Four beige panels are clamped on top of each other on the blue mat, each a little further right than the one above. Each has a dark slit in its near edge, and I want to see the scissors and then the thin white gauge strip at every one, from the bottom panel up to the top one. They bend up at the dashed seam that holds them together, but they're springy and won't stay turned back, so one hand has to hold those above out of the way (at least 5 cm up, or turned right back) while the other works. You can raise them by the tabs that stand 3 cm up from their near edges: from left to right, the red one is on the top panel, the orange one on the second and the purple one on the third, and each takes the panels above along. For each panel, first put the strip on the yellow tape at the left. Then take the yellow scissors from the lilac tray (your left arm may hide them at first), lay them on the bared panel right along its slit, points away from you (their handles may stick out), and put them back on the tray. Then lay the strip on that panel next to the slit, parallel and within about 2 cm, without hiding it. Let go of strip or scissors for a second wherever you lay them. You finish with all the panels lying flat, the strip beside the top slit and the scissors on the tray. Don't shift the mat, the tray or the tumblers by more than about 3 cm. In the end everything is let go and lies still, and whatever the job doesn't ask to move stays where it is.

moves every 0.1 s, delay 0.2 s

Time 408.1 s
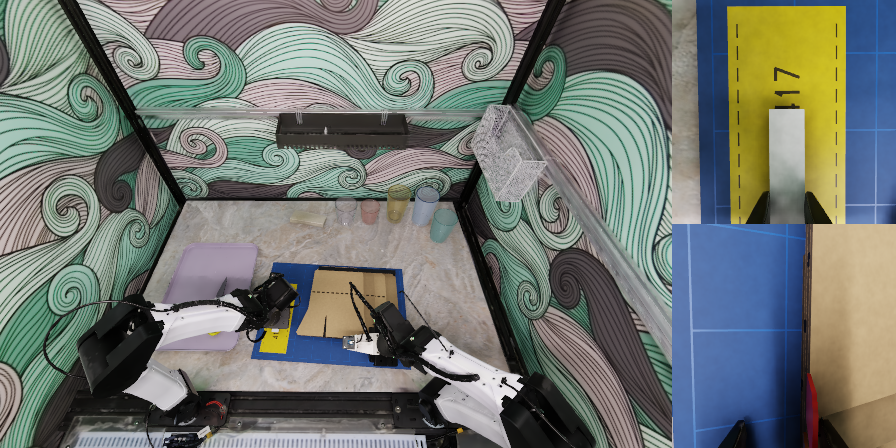C550 R521717320464589529503471596042 L455715340503591540600499494019

R490488509504501504500
R490489508503500504500
R491489508503500504500
R494492506502500503500
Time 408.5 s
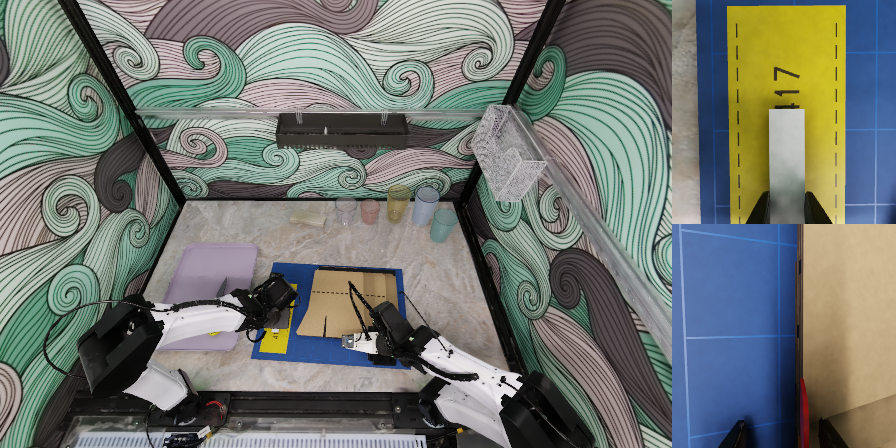C550 R520717321463588530504469595042 L455715340503592540600499494019

R496496502
hold
hold
hold
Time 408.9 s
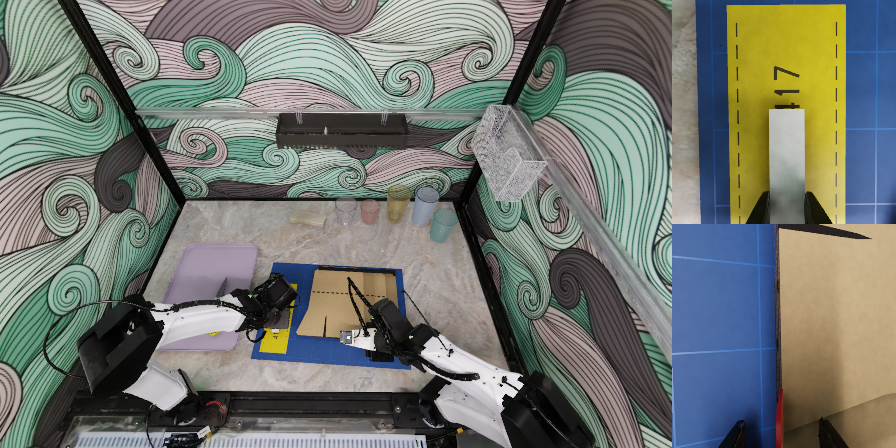C550 R519714323461586532505467594042 L455715340503592540600499494019

R498500499500500500478 L500504500
R497499500500500500478 L500508500
R498499500500500500468 L500510500
R499500502500500500479 L500511500
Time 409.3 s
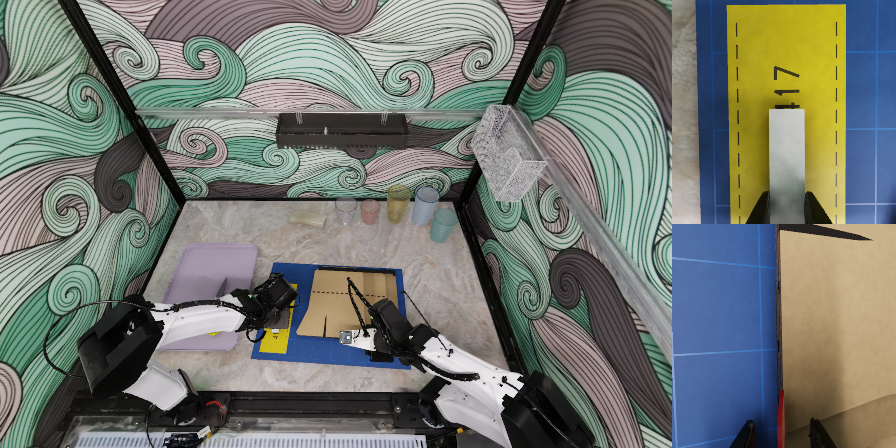C550 R518714323461586532505467594026 L455715340503592540600499494019

R500500501500500500494 L498511498499500501514
L497512497499500502514
L496512496498500502510
L496513496
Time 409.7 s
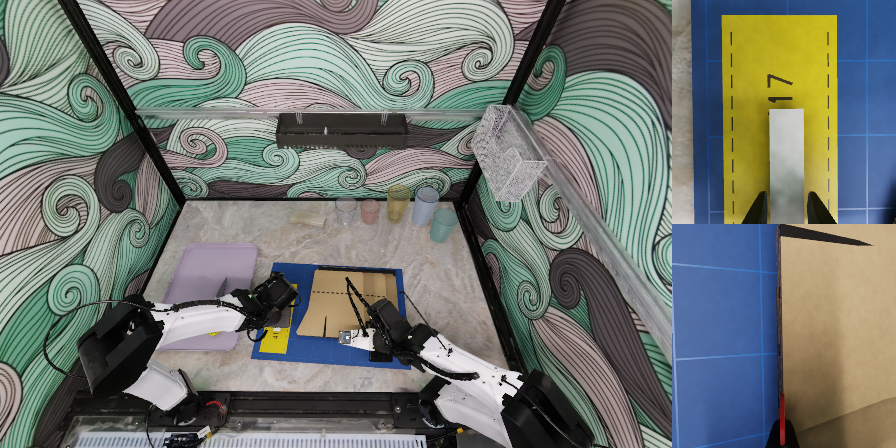C550 R518714323461586532505467594002 L456715341505591542600498494031

L496513496
L496511496
R500494501 L498506498499500501509
R500488501 L500501500500500500509
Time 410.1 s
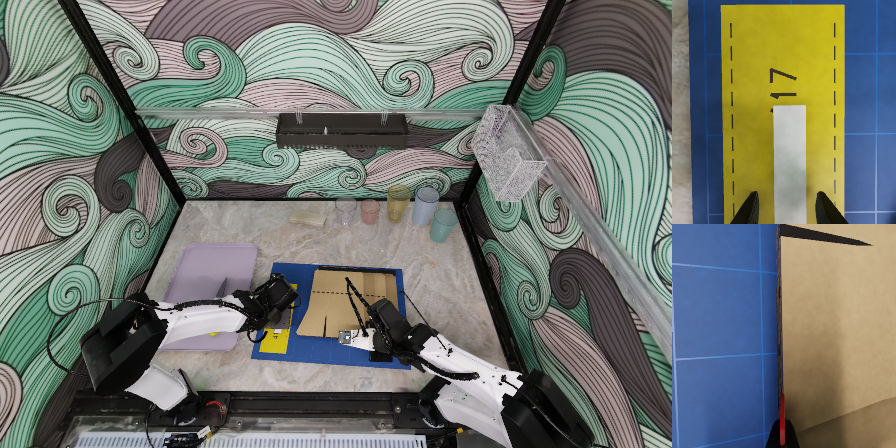C550 R518714323461586532505468594002 L455718340503592540600499494031

R500480502 L500490500501500500505
R500473503 L500480500
R500468506 L497468500
R500466509 L497457502
